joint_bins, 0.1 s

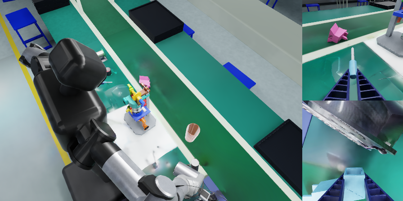R joints -39 -88 72 -90 -75 44 0, 272 -522 66, 8 -22 -97, -92 -39 1, 32. L joints 25 67 -37 -77 27 -61 73, 212 365 117, 81 -53 -25, -54 -84 4, 13. Camera 26 -536 1228, 29 45 -84, 83 -55 0

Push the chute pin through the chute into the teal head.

124 134 127 131 120 136 123 44 126 131 130 126 122 126 123 0
